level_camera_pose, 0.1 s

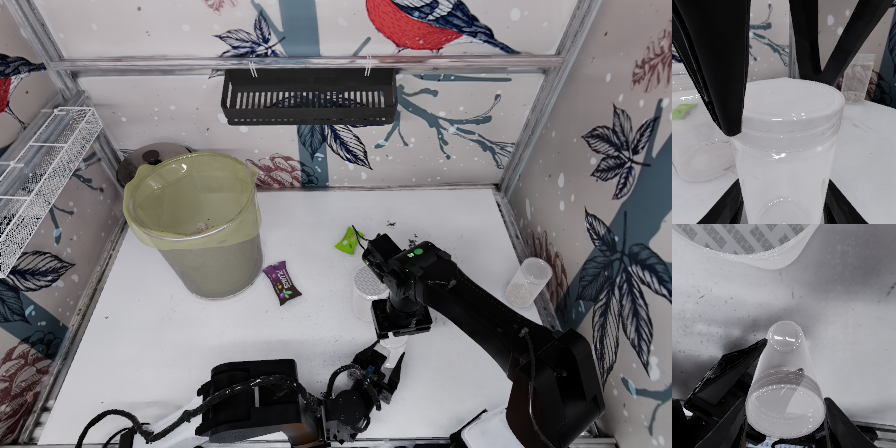R 115 744 342, -2 100 2, 99 2 17, 55. L 109 816 332, 56 1 83, 83 0 -56, 54. Camera 873, 0 76 65, 100 1 0
R529686336498600502599502517055 L527704333556501583583500444054

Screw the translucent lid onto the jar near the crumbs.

R529688336500600499598500520040 L527704333555501583583500445041
